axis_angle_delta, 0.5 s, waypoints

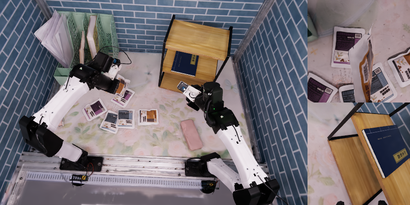R 297 -198 258, 80 30 -52, 59 -53 61, 31. L 317 154 224, 40 -21 -89, -37 -93 5, 6. Camera -164 -33 959, 48 0 -87, 4 -100 3

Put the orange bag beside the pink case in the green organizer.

right position: 0.0 0.0 0.0; gripper: 3.2
left position: 16.6 8.9 0.1; rotation: 0.41 -0.48 0.77 37.1; gripper: 0.0
